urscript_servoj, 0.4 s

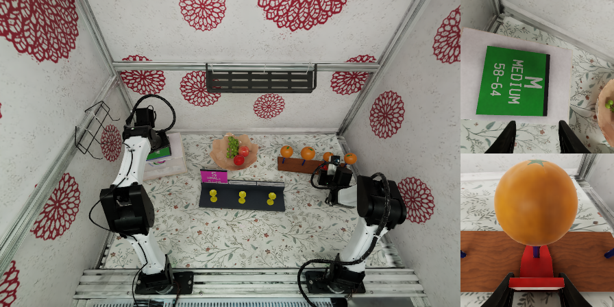R joints -13 115 43 41 -4 -3, 465 -398 37, 87 -12 -48, -13 -99 1, 46. L joints 8 108 103 -51 2 -17, 482 368 222, 57 6 -82, 35 -92 18, 44. Camera -115 75 894, 63 -1 -78, 0 -100 0
servoj([-0.2317, 2.0043, 0.7539, 0.7069, -0.0712, -0.0465]) # right
rq_move(131) # right
servoj([0.1356, 1.8800, 1.7948, -0.8848, 0.0315, -0.2992]) # left
rq_move(134) # left

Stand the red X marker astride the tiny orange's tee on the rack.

servoj([-0.2307, 2.0052, 0.7526, 0.7019, -0.0663, -0.0466]) # right
rq_move(159) # right
servoj([0.1627, 2.0134, 1.8380, -0.7206, -0.0733, -0.1202]) # left
rq_move(120) # left
